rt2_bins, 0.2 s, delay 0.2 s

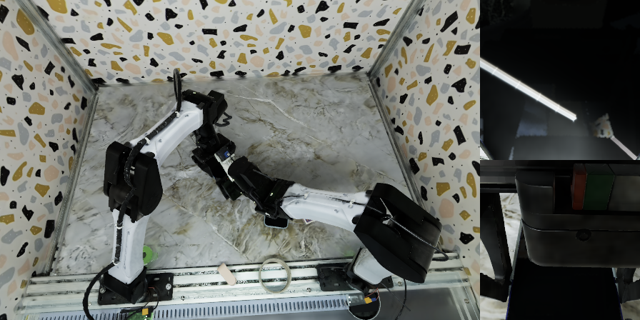R 301 40 78, 60 49 -63, 63 -78 0, 71. L 328 62 75, -30 -22 -93, 61 -79 -1, 74. Camera -8 10 775, 45 -1 -89, -5 -100 -1

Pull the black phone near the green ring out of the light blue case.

0 128 128 127 132 122 128 172 128 128 128 128 128 128 160
